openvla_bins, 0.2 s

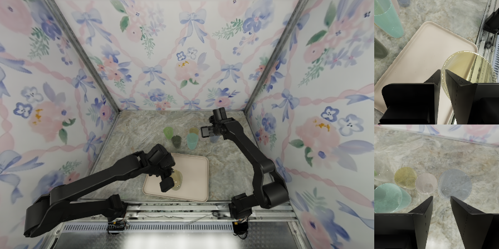R 167 39 750, -3 8 100, 99 -14 4, 28. L -77 238 622, 53 40 74, 38 67 -63, 6. Camera 795, 0 -63 -78

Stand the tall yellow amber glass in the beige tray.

128 128 128 128 128 128 82 128 129 128 128 128 128 0
